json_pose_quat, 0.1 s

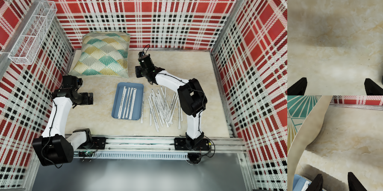R 447 10 138, 67 37 -64, 35 -92 -17, 35. L 223 331 126, 35 2 -93, 8 -100 0, 86. Camera -186 -32 944, 48 1 -88, 1 -100 -1
{"right": {"position": [0.447, 0.010, 0.138], "rotation": [0.152, -0.897, -0.127, -0.394], "gripper": 0.035}, "left": {"position": [0.223, 0.331, 0.126], "rotation": [0.005, -0.983, -0.040, -0.181], "gripper": 0.086}}

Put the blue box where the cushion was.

{"right": {"position": [0.405, -0.019, 0.139], "rotation": [0.122, -0.919, -0.070, -0.369], "gripper": 0.036}, "left": {"position": [0.222, 0.331, 0.126], "gripper": 0.087}}
